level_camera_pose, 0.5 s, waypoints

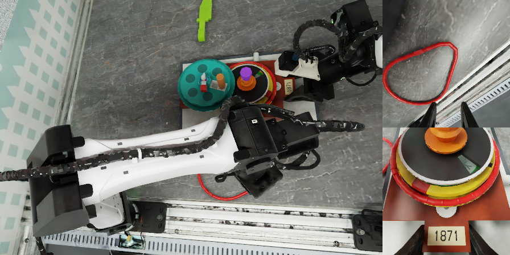R 110 662 312, -71 71 2, 4 1 100, 50. L 6 622 96, 2 100 -9, 60 -8 -80, 27. Camera 712, -19 93 32, 98 20 0
R527666328429571502504501600050 L501655274502600491560492420027

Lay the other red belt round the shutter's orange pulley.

R527665328429571502504501600009 L502660272501600499545499411026
